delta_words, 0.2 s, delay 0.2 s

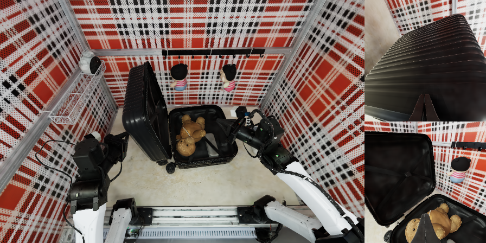R 150 494 407, -76 8 65, 65 0 76, 0. L -226 500 346, 19 28 94, 23 -95 24, 0. Camera 878, -1 77 64, 100 1 0

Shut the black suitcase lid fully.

R left 1 down 1 away 1 tipaway 0 L right 38 up 38 away 12 tipaway 5 cw 1 tipright 1 open 1
